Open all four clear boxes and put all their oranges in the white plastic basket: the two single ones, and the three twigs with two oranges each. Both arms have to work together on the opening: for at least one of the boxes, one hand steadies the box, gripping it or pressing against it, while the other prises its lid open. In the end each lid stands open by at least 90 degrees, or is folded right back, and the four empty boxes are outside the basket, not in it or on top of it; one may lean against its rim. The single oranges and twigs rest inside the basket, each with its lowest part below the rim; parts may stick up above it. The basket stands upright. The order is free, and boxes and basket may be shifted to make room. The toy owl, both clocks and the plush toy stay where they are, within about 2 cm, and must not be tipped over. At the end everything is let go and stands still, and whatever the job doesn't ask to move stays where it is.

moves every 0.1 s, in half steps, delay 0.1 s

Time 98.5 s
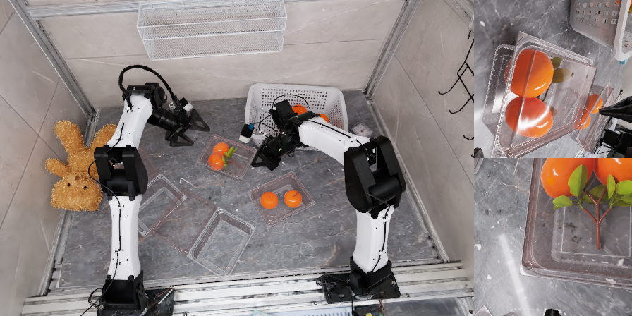C556 R509700376438578496532530590000 L466692399576565497565424500092

R492496478495496504500 L497500503
R494496479495496504500 L498498504
R495496478494496502500 L497500503
R495498478494496502500 L497500503
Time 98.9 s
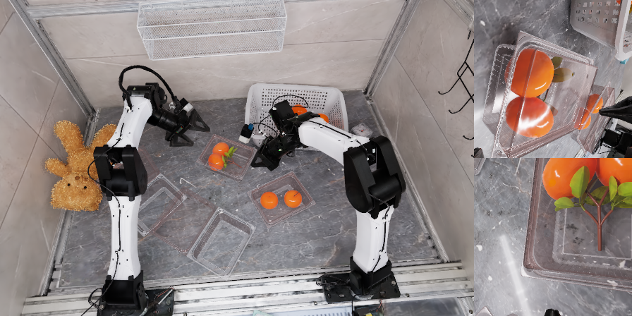C556 R509700375437578496532530590000 L466692399576565498565424500092

R496498480
R497498484
R500498490
R501500494
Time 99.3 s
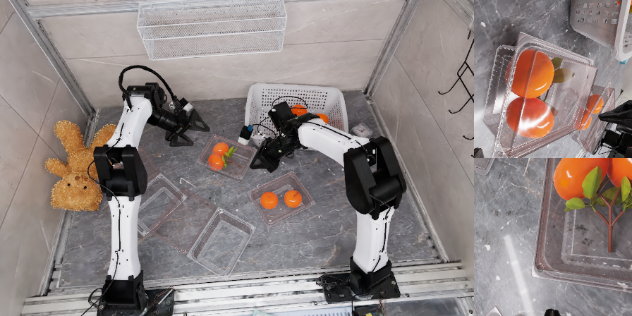C556 R508699373436577494530532590000 L466692400576565498565424500092

hold
hold
hold
hold
